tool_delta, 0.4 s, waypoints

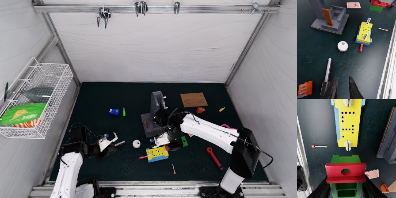R 128 754 330, 7 100 3, -21 -1 98, 50. L -168 755 309, 67 65 37, 48 0 -88, 23. Camera 877, 1 77 64, 100 -1 0

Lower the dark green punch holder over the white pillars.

R533503509497506503486 L500500500499499499501
